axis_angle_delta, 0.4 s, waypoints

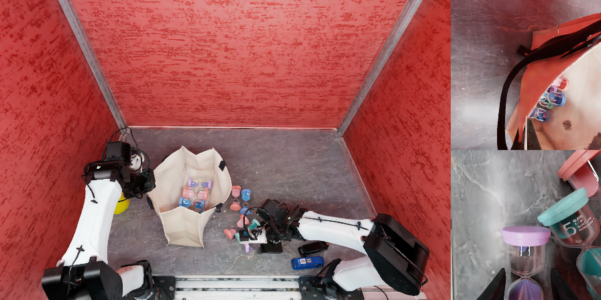R 139 -85 26, -3 34 -94, 100 6 -2, 47. L 278 294 206, 41 -24 -88, 20 -92 34, 2. Camera -120 58 888, 63 -2 -77, 0 -100 2

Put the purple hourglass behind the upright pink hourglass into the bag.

right position: -0.1 -0.4 -0.3; rotation: -0.48 -0.24 -0.85 1.2; gripper: 3.3
left position: 0.0 0.0 0.0; rotation: 0.92 -0.26 -0.28 0.1; gripper: 0.0
